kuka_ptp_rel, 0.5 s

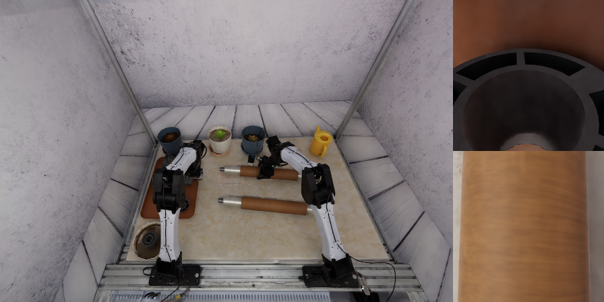R joints 18 141 118 -55 -28 -63, 478 -74 28, 4 50 -87, 99 -12 -2, 60. L joints -9 130 106 -69 -22 -14, 434 311 54, 2 40 -92, 11 -91 -39, 87. Camera -123 50 924, 65 5 -76, 1 -100 -5

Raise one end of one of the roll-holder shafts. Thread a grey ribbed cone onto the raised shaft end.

R: PTP_REL {A1 0.19, A2 -0.03, A3 -0.08, A4 -0.04, A5 -0.14, A6 0.39}
R: GRIP(19.3)
L: PTP_REL {A1 -0.02, A2 -0.11, A3 -0.17, A4 0.16, A5 0.00, A6 0.44}
L: GRIP(62.5)
